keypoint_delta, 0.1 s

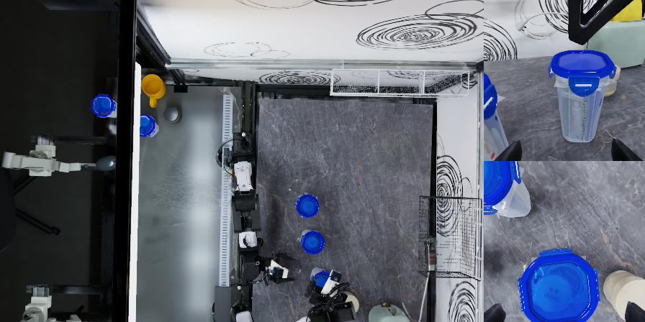R 284 1820 -423, 18 92 34, 93 -5 -36, 93. L 171 1896 -376, 98 10 -20, -20 2 -98, 73. Camera 2016, -1 100 2, 100 1 0

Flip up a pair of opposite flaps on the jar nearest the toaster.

R504502498463502474486503533 L500500500501501505499500496
